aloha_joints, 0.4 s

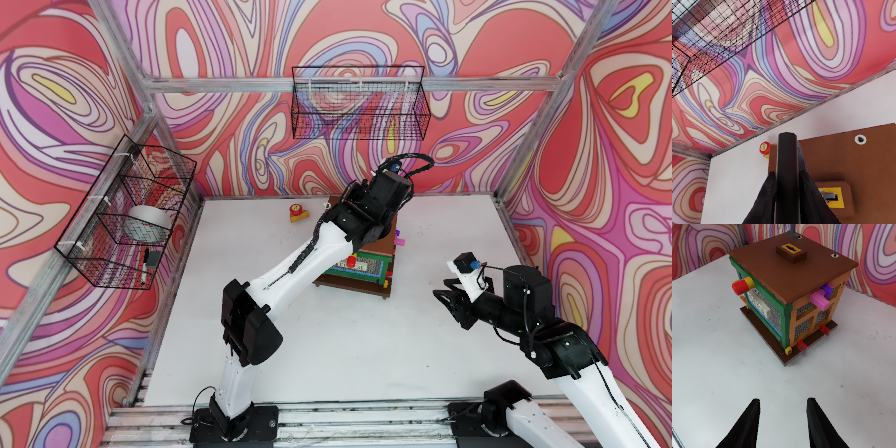R joints 19 39 46 -40 -17 -11, 217 -176 259, 66 55 -51, 63 -77 -2, 34. L joints -49 115 121 -41 -46 5, 441 -7 340, 91 7 -42, -16 -86 -49, 15. Camera -119 63 905, 63 -1 -77, -2 -100 -1
[-0.853, 2.015, 2.111, -0.724, -0.804, 0.092, 0.16, 0.340, 0.683, 0.804, -0.706, -0.302, -0.186, 0.37]

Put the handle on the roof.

[-0.844, 2.009, 2.066, -0.711, -0.786, 0.078, 0.00, 0.340, 0.683, 0.804, -0.706, -0.302, -0.186, 0.37]
